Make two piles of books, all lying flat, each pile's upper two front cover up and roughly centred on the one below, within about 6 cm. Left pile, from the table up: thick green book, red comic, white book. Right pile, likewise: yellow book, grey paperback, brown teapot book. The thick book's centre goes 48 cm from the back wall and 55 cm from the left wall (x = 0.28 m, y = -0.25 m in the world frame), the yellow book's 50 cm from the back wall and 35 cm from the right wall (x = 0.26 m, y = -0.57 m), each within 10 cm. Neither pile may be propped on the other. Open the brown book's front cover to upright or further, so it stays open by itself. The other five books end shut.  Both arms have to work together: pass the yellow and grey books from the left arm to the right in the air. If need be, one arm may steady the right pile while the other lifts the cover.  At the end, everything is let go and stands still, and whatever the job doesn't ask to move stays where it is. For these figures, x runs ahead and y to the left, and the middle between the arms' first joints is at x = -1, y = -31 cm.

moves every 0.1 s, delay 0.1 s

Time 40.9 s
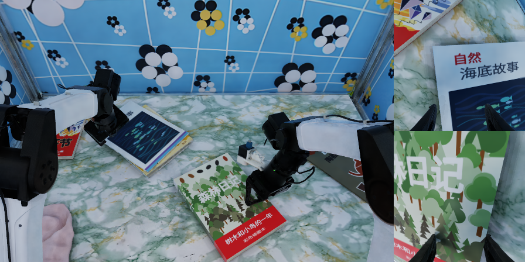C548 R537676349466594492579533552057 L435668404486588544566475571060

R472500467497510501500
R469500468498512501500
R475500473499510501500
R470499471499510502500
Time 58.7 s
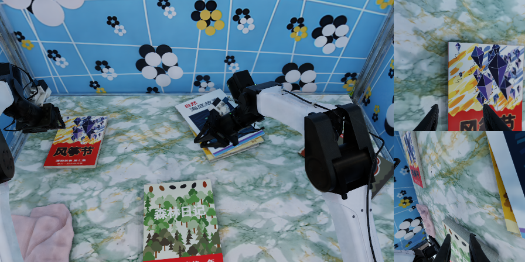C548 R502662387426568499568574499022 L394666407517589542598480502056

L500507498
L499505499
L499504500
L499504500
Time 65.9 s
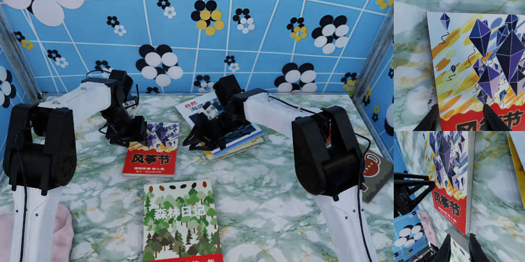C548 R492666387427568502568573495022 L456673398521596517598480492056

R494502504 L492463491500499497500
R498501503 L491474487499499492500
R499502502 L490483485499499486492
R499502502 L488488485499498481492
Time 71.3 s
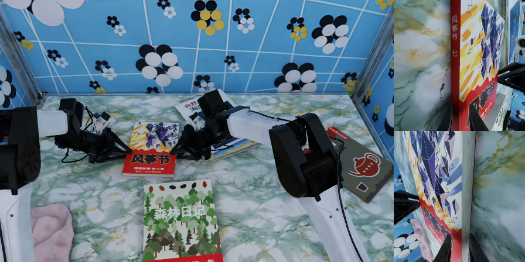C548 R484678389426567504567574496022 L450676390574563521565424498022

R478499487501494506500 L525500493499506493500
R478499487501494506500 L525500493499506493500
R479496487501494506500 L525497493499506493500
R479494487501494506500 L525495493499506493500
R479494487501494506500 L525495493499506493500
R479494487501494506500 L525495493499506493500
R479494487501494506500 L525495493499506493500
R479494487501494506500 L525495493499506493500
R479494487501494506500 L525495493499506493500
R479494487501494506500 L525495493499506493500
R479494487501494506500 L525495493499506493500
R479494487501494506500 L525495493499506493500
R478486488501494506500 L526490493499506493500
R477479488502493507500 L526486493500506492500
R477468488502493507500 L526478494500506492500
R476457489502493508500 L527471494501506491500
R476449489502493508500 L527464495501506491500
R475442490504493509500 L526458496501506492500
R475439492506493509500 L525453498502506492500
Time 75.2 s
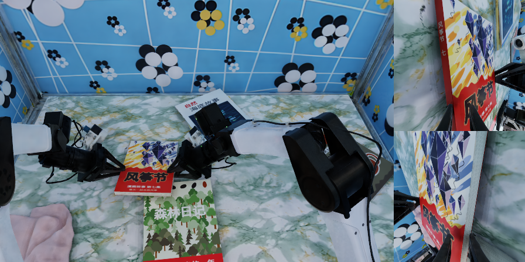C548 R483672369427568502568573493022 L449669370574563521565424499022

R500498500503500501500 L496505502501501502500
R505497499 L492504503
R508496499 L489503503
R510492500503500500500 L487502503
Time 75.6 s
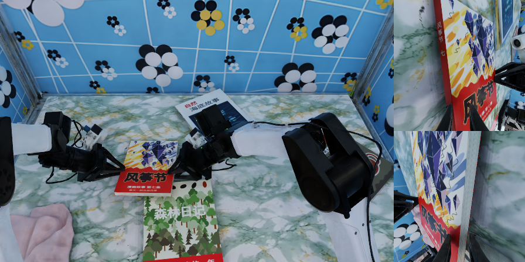C548 R484673368427568502568573493022 L449669370574564521565424497022

R510491499 L488502504
R512490498 L490501504
R514488498 L491500504
R515487498 L491499504
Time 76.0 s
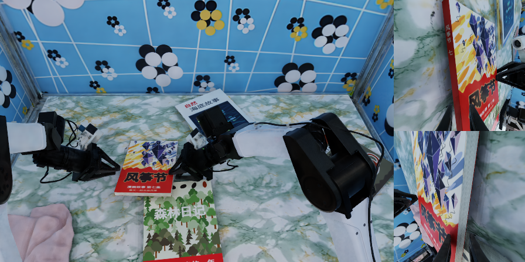C548 R485673368426567502567574494022 L445669370574564521566425497022

R514487498 L491499504
R511487498 L494500503
R508487498 L497501502
R505486499 L498502502
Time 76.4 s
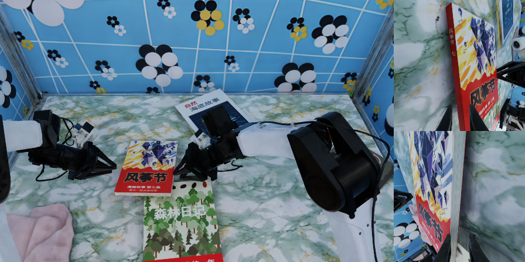C548 R488674368427569502568573493022 L444668370574564521566425497022

R504484500 L498502503
R503485501 L498502504
R502490501 L498502504
R501496501 L498502503
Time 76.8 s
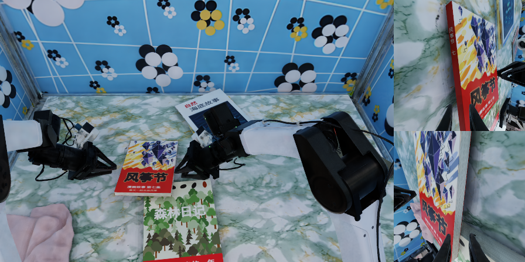C548 R489669368427568503568574495022 L443668371574564521566425497022

R500502500
R500503499
R500503500
R500503500
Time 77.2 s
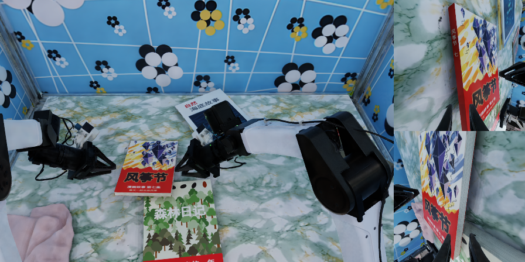C548 R489669368427568504568573495022 L443669371574564521566425497022

R499502500
R500502500
R500502500
R499502500
R499502500
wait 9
R503493505501500499500 L501490499499498498500
R506484510502500498500 L501481498499497496500
R514481521507499495500 L501475495498493492512
R522481532511497493500 L502470493499491489512
R524487529511497493500 L503470493500491489507
R527495528511496491507 L504475492500491488512
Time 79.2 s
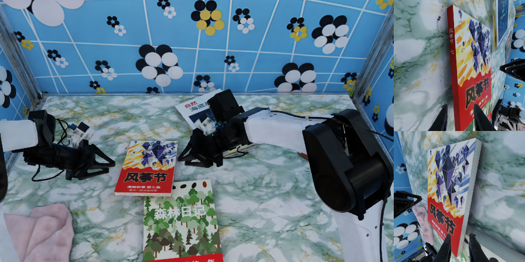C548 R493662377429570510570571502022 L443664369577559524560420504033

R528502526510495489507 L504481493499490487511
R528502530511494488500 L503484492499490486506
R530500534513494488500 L503484494500490487508
R532499534514494487500 L503483497501491488508
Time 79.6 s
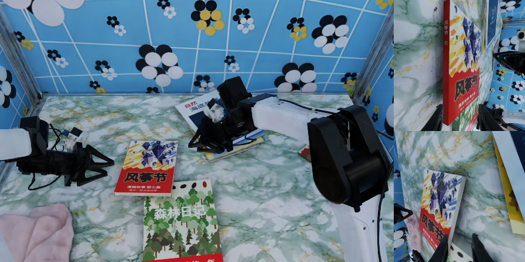C548 R501662387435574516576564511028 L443662366581551529549414514048

R532499533514494487500 L503483498502492489505
R531500533514494487506 L503489498502493490506
R531501534514494487506 L502496498502494491506
R531502534514494488500 L502501499503494492500
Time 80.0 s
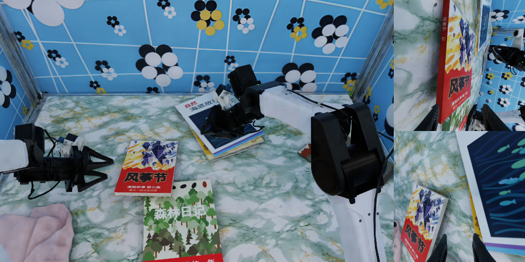C548 R509662398442578524581554522032 L444661364583544534540410518056

R531502535514494488500 L501507500503495494500
R531502535514494488500 L501513501504497495500
R530501536514494488500 L501517502504498497500
R529501536514494488507 L501514501503499498500
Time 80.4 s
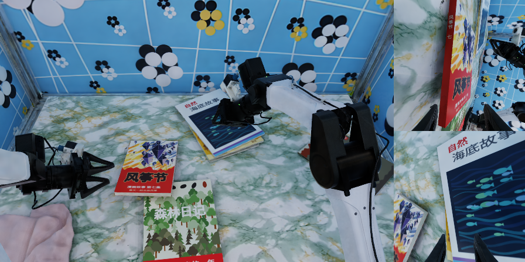C548 R519663411449579534585540533034 L444666364584539539534408519058

R530501536514494487507 L501506500
R530501535513494487500 L500499502503499499500
R529503533513495488500 L501498501
R526504529511495489500
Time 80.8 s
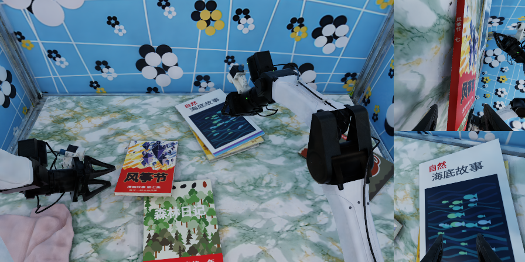C548 R526663422455579542587528540040 L444668364583538540534408519058

R522505524510496491500 L501499498
R517502521509496492500 L501500497
R513501516507497494500 L501499499
R509499515507497495505
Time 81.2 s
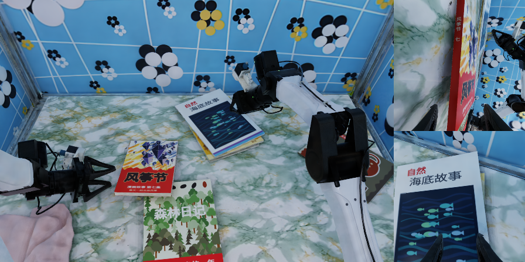C548 R533666429461579548588516545040 L444668364584537540533407519058

R508501512506498497505 L500498500
R507502511505498497500
R507503511505498498500
R507505511504499498500
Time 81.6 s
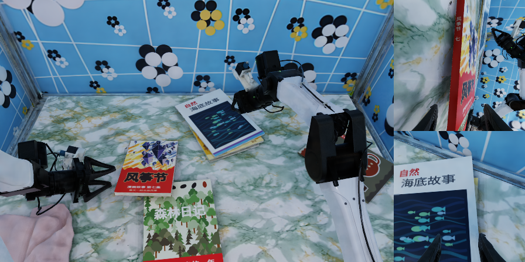C548 R535668431462578550587512547045 L444668364584537540532407519058

R506504511505499498500
R506501511505499498500 L500498500
R504497510505499499500
R503497508504499499500
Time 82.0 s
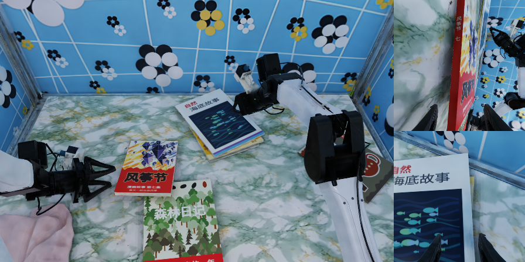C548 R536670432463578551587510548045 L444668364584537540532407519058

R503496507503499499500
R502495506503500500500
R502495505
R502496504
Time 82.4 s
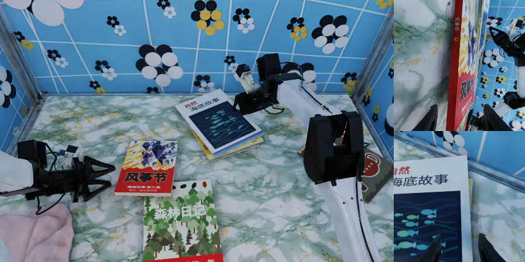C548 R536670433463577551587509549045 L444668364584537540533407518058

R502496503
R502497503
R501497502
R500497502
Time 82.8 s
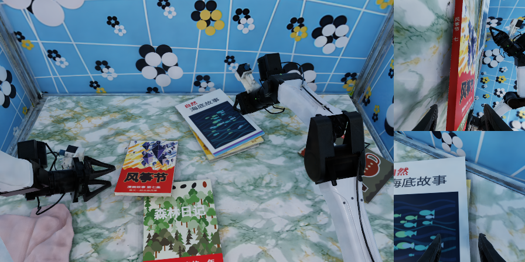C548 R537670434463577552587509548045 L444668364584537540533407518058

R499498501
R499498501
hold
hold
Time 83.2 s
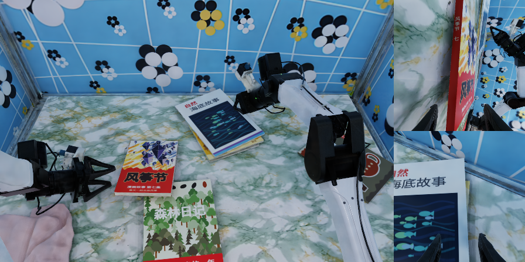C548 R537669434463576553587509548045 L444668364584537540532407518058

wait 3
L504506502
L509513504
L511515506
L511516508
L514514510
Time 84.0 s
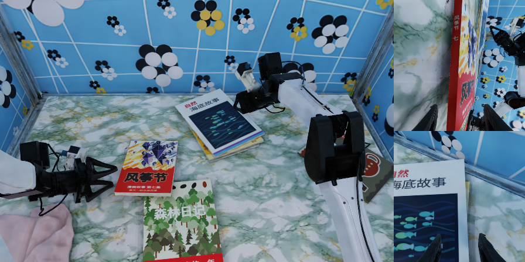C548 R537669434463576553587509548045 L446669364584536540532407517058

L517511512
L521508514
L520508515498498502500
L515509514498497502500
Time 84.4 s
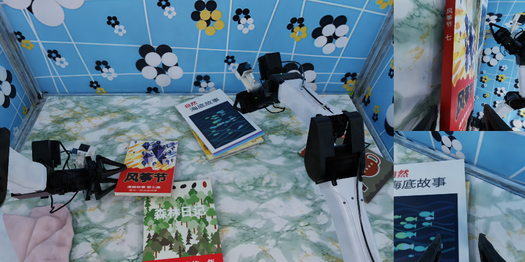C548 R537669434463576553587509548045 L453669367585535539532406515058

L510510513498496502500
L509509513498496502500
L505508510500497500483
L501508508501498498483
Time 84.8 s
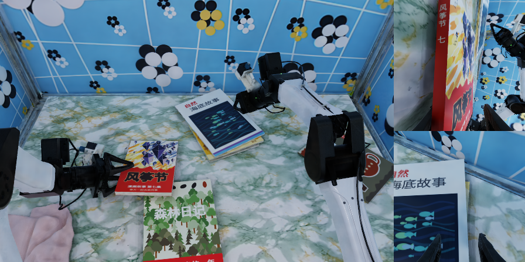C548 R537669434463576553587509548045 L456669368585536539532407517051

L498508506502498495475
L497505504504498493484
L497500504505499491465
L497495505507500490473
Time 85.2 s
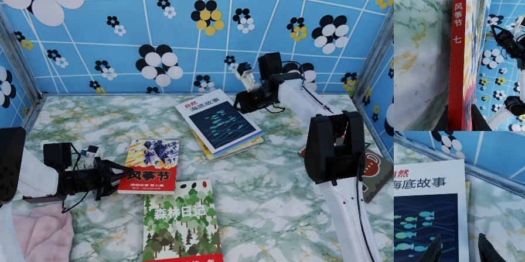C548 R537669434463576553587509548045 L456671368586531540527405516017

L497494505506500491483
L496503502504498494487
L496507502502497497488
L497505503503498499488
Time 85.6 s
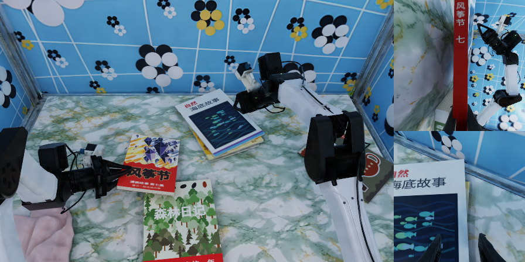C548 R537669434463576553587509548045 L456668368589521541517402514012

L497504504503499501488
L498504504503499501490
L498504504503499501490
L498504504503499501490
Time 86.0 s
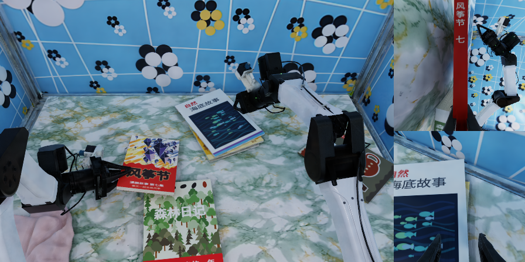C548 R537669434463576553587509548045 L456668368589521541517402514012

L498504504503499501490
L498504504503499501490
L498504504
L498504504
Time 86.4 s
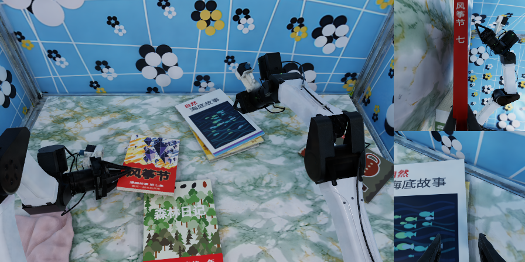C548 R537669434463576553587509548045 L456668368589519541516402510012

L498504503
L498503503
L498503502
L498503502
L498503502
L498503502
L499503502
L499502502
L498502502
L499502502
